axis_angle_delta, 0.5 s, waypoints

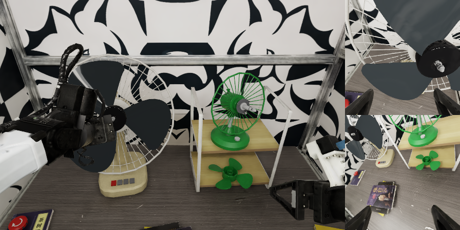R 266 -240 292, 71 48 -51, 33 -87 -36, 90. L 459 234 305, 82 18 -54, 25 -97 6, 90. Camera -52 6 671, 85 0 -52, 0 -100 0

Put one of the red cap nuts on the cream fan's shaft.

right position: 0.0 0.0 0.0; rotation: -0.58 -0.57 -0.58 0.1; gripper: 9.0
left position: -7.8 15.0 -10.0; rotation: -0.29 0.95 0.14 36.9; gripper: 9.0
